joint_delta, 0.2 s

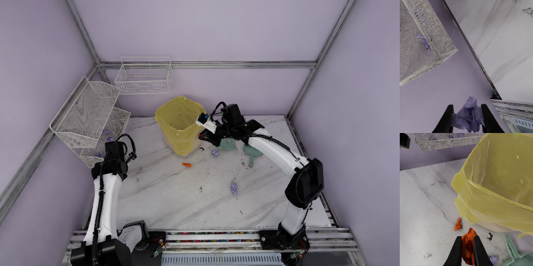R joints 33 105 98 -36 -31 -28, 374 45 258, 25 78 -58, 96 -29 3, 12. L joints 13 62 57 -60 -31 58, 219 444 197, 26 58 -77, -52 -59 -62, 29. Camera -127 61 904, 63 -1 -78, -1 -100 0

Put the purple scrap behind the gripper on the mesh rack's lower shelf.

R500480562537548578488 L427557556436375531475
